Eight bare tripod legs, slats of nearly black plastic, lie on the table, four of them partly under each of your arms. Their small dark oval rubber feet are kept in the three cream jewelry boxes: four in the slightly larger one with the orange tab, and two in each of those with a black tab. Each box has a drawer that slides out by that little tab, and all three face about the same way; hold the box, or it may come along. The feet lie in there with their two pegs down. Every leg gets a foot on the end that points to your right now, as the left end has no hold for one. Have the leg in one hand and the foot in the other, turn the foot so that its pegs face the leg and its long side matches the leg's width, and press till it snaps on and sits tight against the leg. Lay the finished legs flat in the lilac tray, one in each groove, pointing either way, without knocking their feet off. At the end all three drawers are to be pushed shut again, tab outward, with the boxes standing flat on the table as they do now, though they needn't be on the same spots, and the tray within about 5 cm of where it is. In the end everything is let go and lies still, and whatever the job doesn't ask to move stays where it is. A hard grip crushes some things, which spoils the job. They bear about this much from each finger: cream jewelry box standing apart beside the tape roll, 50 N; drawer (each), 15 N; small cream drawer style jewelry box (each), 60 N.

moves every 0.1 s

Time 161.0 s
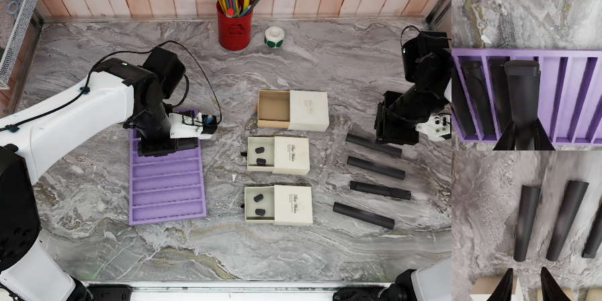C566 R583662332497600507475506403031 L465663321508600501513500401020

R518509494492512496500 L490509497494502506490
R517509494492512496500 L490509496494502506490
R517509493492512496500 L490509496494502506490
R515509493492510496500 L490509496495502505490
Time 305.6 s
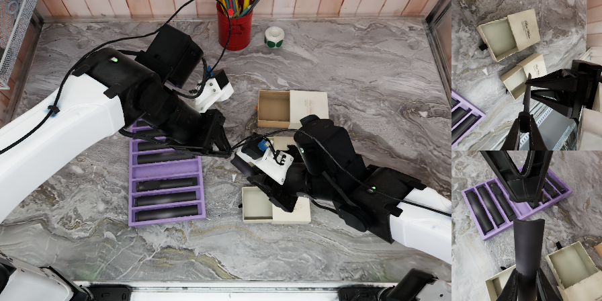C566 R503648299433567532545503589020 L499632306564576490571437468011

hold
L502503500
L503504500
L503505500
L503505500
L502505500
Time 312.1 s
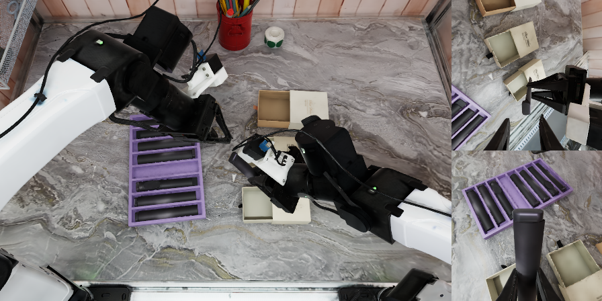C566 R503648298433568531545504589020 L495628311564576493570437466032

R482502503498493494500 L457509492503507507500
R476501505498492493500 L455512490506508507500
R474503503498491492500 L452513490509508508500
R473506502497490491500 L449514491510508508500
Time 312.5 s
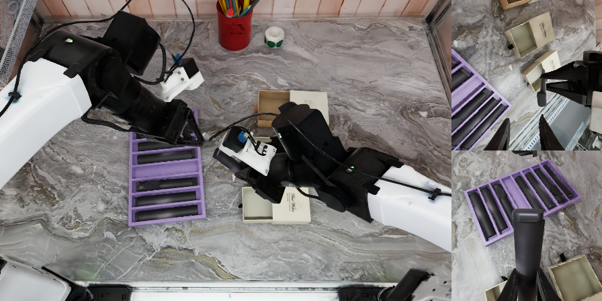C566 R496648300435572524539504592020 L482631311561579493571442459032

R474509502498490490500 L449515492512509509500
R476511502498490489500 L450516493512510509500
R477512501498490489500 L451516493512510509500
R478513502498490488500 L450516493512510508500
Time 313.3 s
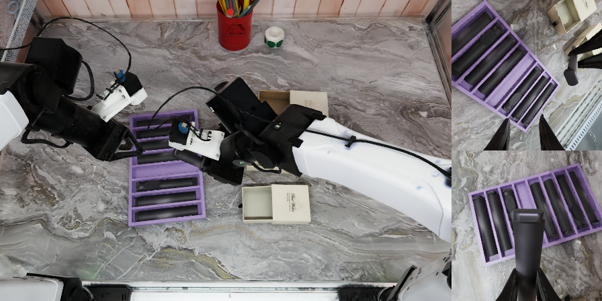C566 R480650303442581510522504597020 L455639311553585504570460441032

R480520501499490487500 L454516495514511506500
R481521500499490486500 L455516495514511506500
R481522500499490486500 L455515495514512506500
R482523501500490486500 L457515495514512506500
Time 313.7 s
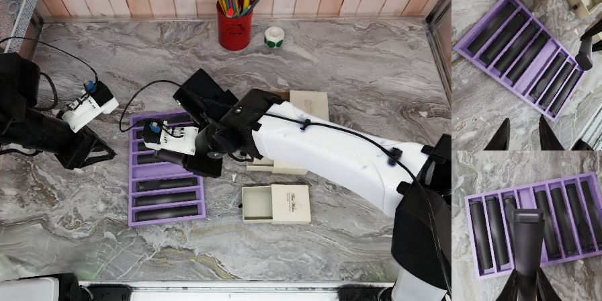C566 R471653305450586503512503599020 L438644312550586513567472431032

R483523500500490486500 L458515494513512505500
R483523500499490485500 L459515494513512504500
R484522499499490486500 L463514494512512503500
R492521497499492487500 L476513494509510501500
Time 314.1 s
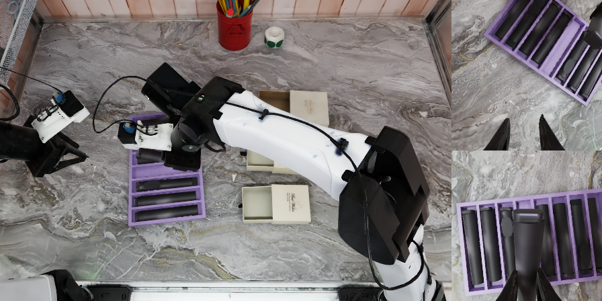C566 R463656308456590500503502600020 L423648313546586522563486424032

R498521495499493488500 L484513493507510500500
R499520495499494488500 L488512493506509499500
R496518497500494489500 L487511493504507498500
R497518497500495490500 L489510493503506497500
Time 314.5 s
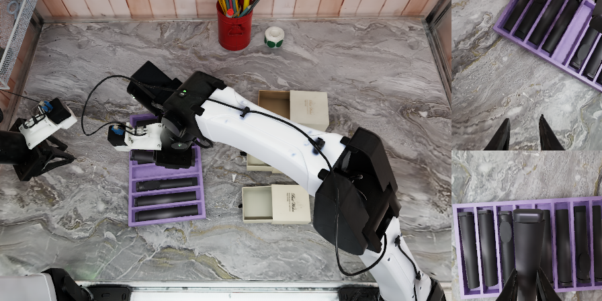C566 R460657308461592498499501600020 L416650313546585525558493419032

R500519495499495490500 L493509493502505497500
R502519495499496491500 L496506494503504497500
R501518496499496491500 L497505494502503497500
R501518496499496492500 L498505494502503497500
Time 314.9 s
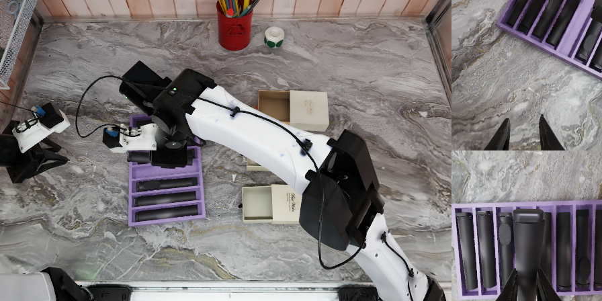C566 R458658308464593497496502600020 L413651313546585527555497417032

R500517496499496492500 L498506494501502497500
R501518495499497492500 L498506494501502496500
R502518495499497492500 L501505493500501496500
R504518494499498493500 L503505493499501496500
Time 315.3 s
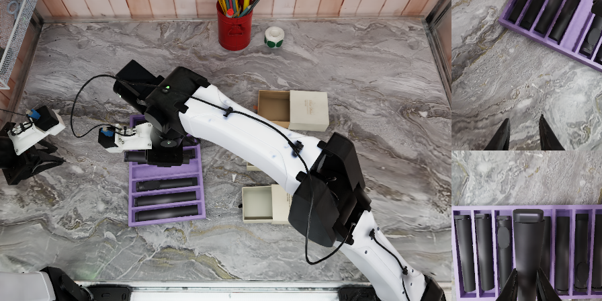C566 R457659309465594496495502600020 L411652313546584528554499416032

R505517494499498493500 L506503494499501496500
R505516495499498494500 L506503493498500496500
R505516495499498494500 L506503493498500496500
R504516496500498495500 L506503493498500496500
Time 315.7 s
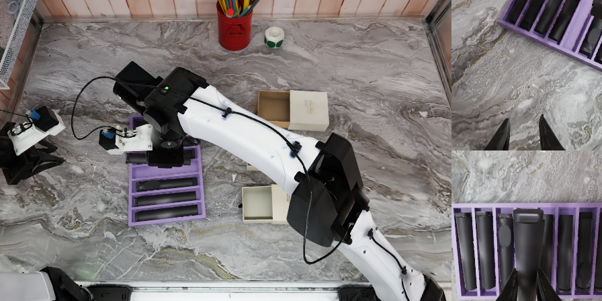C566 R458660308468594496494503600020 L411652313547584529553499415032

R503514496500498496500 L506503493498500496500
R502510497500499497500 L505503494498500497500
R503507498 L504502495498500498500
R503506499 L502501497
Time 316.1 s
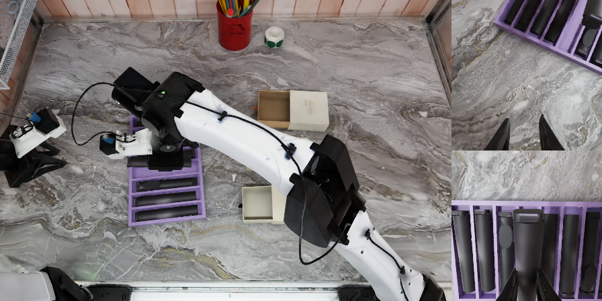C566 R458662307470595496493502600020 L412653312549583528553497415032

R503505499 L501500498
R501502500
hold
hold
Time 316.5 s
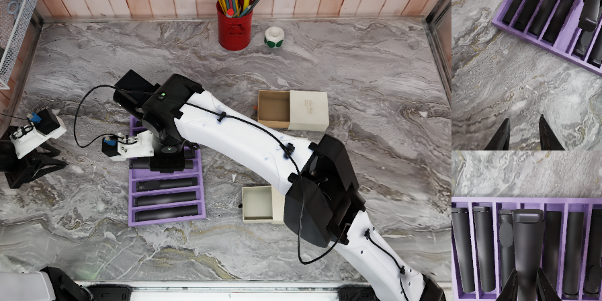C566 R459663307471596495493503600020 L412653312549583527553496415032

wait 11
R499504503500500500509
R499509506
R500513506
R500514504
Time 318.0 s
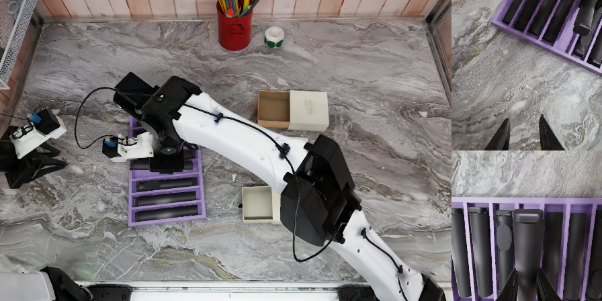C566 R458666307472596495492503600020 L412653312549583527553496415032

R500512504
R501512503
R502512502
R503511502
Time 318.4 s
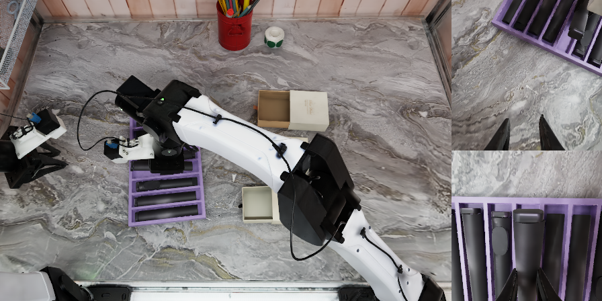C566 R458668308471596495492503600020 L412653312549583527553496415032

R503511502
R504512501
R503507502
R502503502
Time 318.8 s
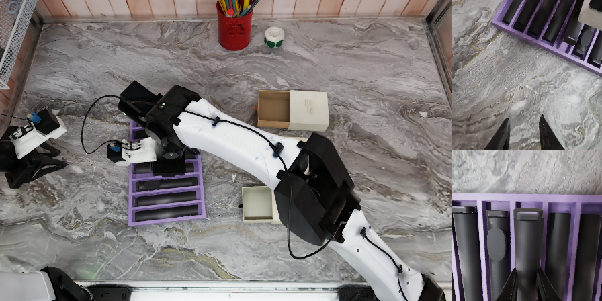C566 R458672307472596495492503600021 L412653312549583527553496415032

R503500502
R503499502
R503498502
R503496501
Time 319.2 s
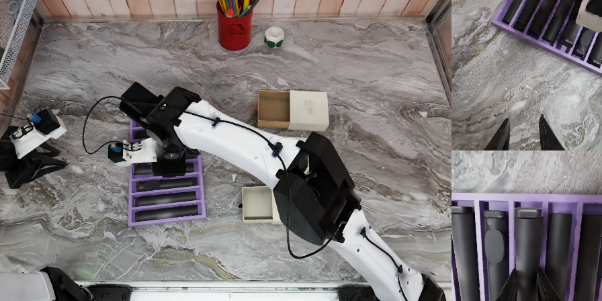C566 R458673308471596495492503600021 L412653312549583527553496415032

R503496501
R503496501
R503496501
R503496501
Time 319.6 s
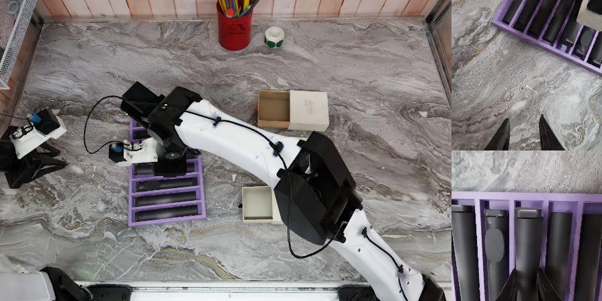C566 R459673308471595494492504600021 L412653312549583527553496415032

R502497501
R501497501
R500497501
R499497501
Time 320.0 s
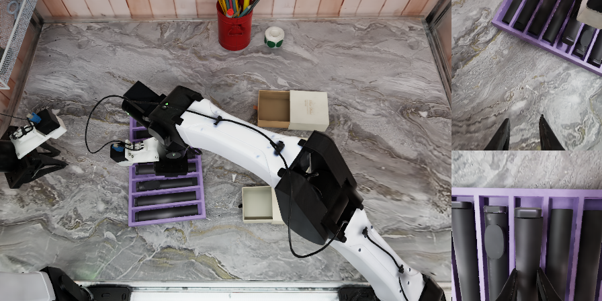C566 R460673308472596494492504600021 L412653312549583527553496415032

R499497501
R498497500
R498497500
R497497500
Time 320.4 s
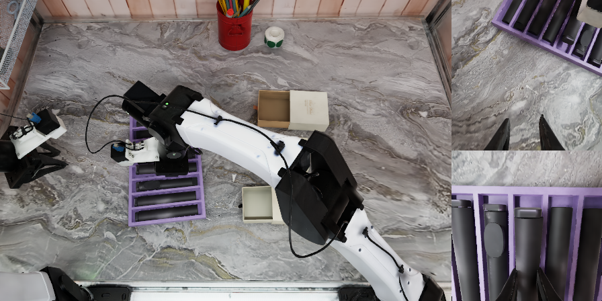C566 R460673308472596495492503600021 L412653312549583527553496415032

R497497500
R497498500
R497498500
R497498500
R497498500
R497498500
R497498500
R498498500
hold
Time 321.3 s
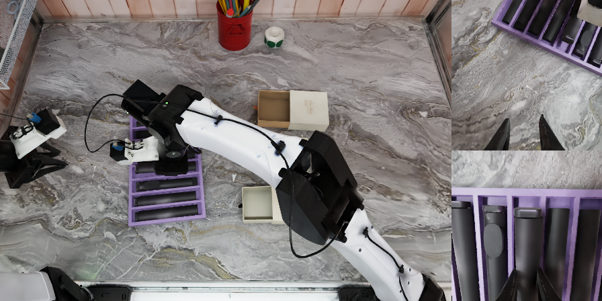C566 R460672308472596495492503600021 L412653312549583527553496415032

hold
hold
R499499499500500501514 L500500501500500500511
R499499499500501501506 L500500500500500500511
R499498499 L500500500500500500506
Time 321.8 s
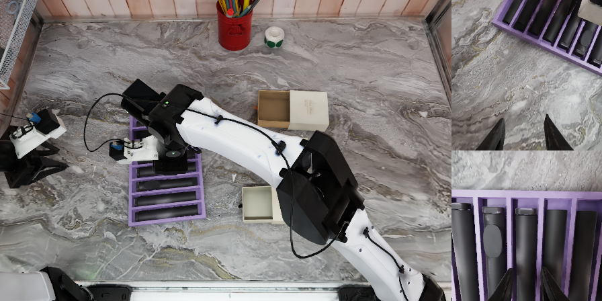C566 R459671309471596496492502600029 L412653312549583527553496415043

R501499498
R502491498
R503482498
R510470495498504500500 L514502498501503498500
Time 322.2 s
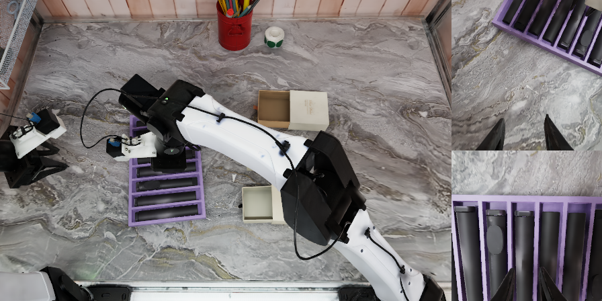C566 R458667309469595497493501600027 L412653312549583527553496415043

R517465492498507501500 L529503495501505497500
R530472486497514502500 L542505492502508495500
R537480484497519505500 L550503491503509494500
R540490486498524507500 L549500493505508493500
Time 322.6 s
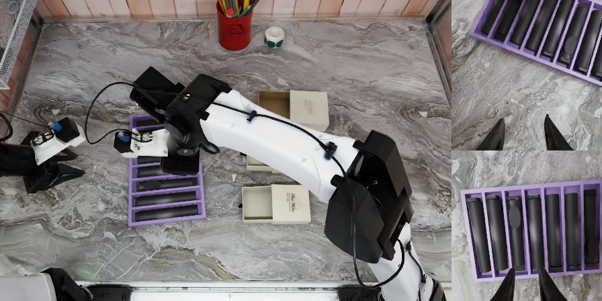C566 R466656304467594498501502600027 L421655309552582523546495412043

R536494492500526509500 L548499495505507493500
R519498500501520508500 L536498497504504493500
R517500503503520509500 L536498497504504493500
R520504502504522509500 L540498496503505492500
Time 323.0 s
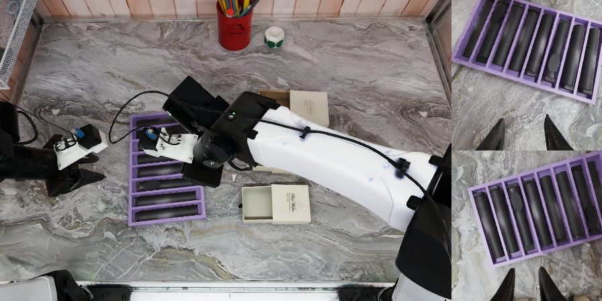C566 R476652300459591506523504597027 L433656307557580520538496408043

R532508496504526508500 L548499493503507491500
R534503497505528509500 L551497493503508490500
R532499500506528510500 L550497493503507490500
R532501500506529510500 L549497494503507490500
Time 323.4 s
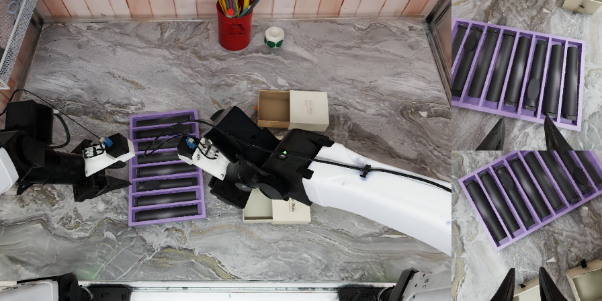C566 R488652296455587519545504589027 L448656303563576515528495404043

R533503499507529509500 L550497493503507490500
R535505498507529508500 L549497494503506490500
R536504498508529508500 L549497494502506490500
R536503497509529507500 L549497495502506490500
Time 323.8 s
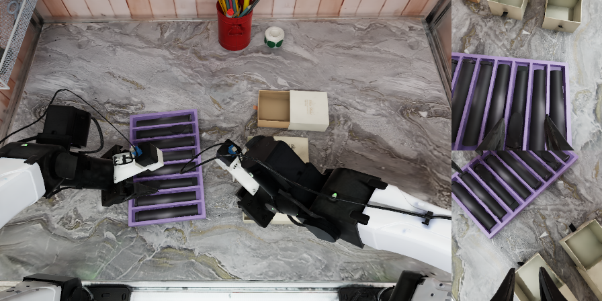C566 R500652293455582535566504575027 L462657300568572509518495402043

R536503497509529507500 L549496495502507489500
R538504498509530506500 L548497494502507489500
R540506498509531506500 L548499494501507489500
R542508498509531505500 L549501493500508490500
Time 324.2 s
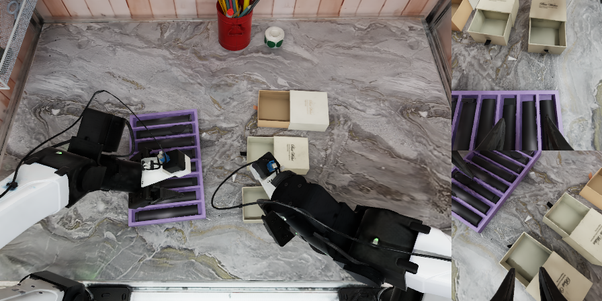C566 R510651290459575552582505558027 L476657297574568503508496400043

R545511497510531504500 L549502493500508490500
R547513497510531502500 L548502493500507490500
R538512500508525500500 L534500496501504491500
R535512503507523498500 L531500496501504492500
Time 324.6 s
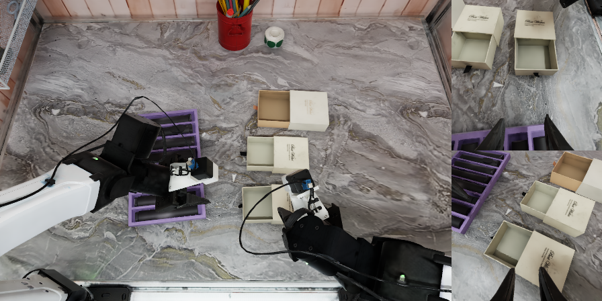C566 R520652288467569565592507539027 L489659295577564497500495400043

R531511503507520498500 L530501496501504492500
R530512501506518497500 L531503494500505492500
R525510502505514496500 L524501495500504493500
R521508504505511496500 L520499497501504493500
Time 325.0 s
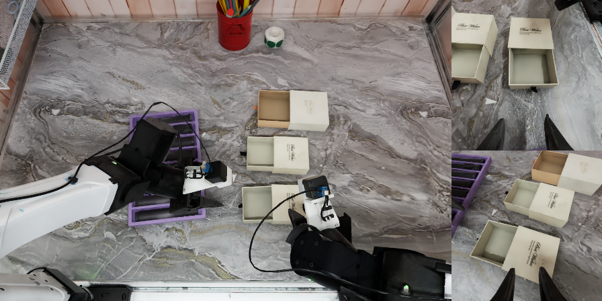C566 R525653288475567570596508527027 L495661294579561494497495400043

R518508504505509496500 L519497497501504494500
R516508503504507495500 L520498495501504494500
R514508503504506495500 L519497495501504494500
R513507503504506495500 L518495497501504494500
